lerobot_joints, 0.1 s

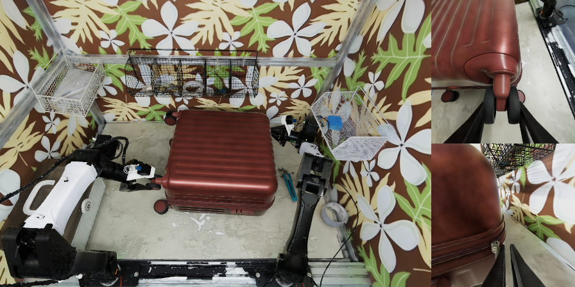R joints -19 150 116 11 -86 -24, 589 -318 117, 36 93 -4, 93 -36 -1, 7. L joints -3 80 70 -68 46 91, 262 173 207, 11 -71 -69, -98 5 -21, 46. Camera -110 -55 899, 62 0 -79, 0 -100 1
{"right_j1.pos": -18.8, "right_j2.pos": 150.5, "right_j3.pos": 116.2, "right_j4.pos": 10.6, "right_j5.pos": -85.9, "right_j6.pos": -24.0, "right_grip.pos": 8, "left_j1.pos": -3.2, "left_j2.pos": 79.8, "left_j3.pos": 70.4, "left_j4.pos": -67.7, "left_j5.pos": 45.8, "left_j6.pos": 90.6, "left_grip.pos": 51}

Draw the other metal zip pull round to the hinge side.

{"right_j1.pos": -16.0, "right_j2.pos": 154.6, "right_j3.pos": 121.7, "right_j4.pos": 15.3, "right_j5.pos": -81.6, "right_j6.pos": -16.7, "right_grip.pos": 2, "left_j1.pos": -3.1, "left_j2.pos": 80.1, "left_j3.pos": 70.5, "left_j4.pos": -68.1, "left_j5.pos": 46.8, "left_j6.pos": 91.6, "left_grip.pos": 38}
